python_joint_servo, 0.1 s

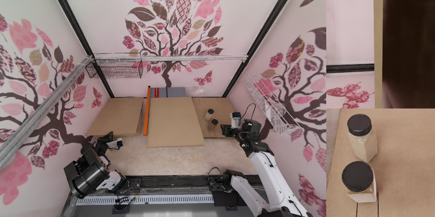R joints -13 50 39 -27 -8 -6, 289 -350 192, 79 -4 -61, -5 -100 -1, 61. L joints 49 85 11 56 54 101, 291 428 119, 98 -12 -18, -19 -3 -98, 4. Camera -58 63 800, 64 0 -77, -2 -100 -1
right.servo_j([-0.228, 0.873, 0.675, -0.472, -0.146, -0.111])
right.gripper.move(0.061)
left.servo_j([0.848, 1.476, 0.184, 0.979, 0.937, 1.764])
left.gripper.move(0.004)

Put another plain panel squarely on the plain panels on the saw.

left.servo_j([0.854, 1.448, 0.175, 1.029, 0.949, 1.732])
left.gripper.move(0.000)
